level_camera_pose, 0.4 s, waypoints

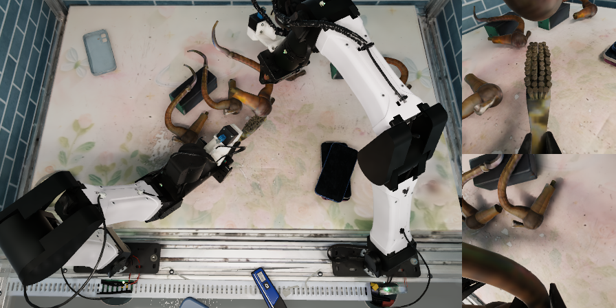R 72 660 419, -35 93 8, 78 25 57, 20. L -4 756 297, 63 41 66, 69 10 -72, 14. Camera 843, -1 94 34, 100 1 0
R518665355465593508578525557020 L499689324563541566569510428014

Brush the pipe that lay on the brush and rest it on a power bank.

R509669351431567474527558577000 L505690309583540538555441441000
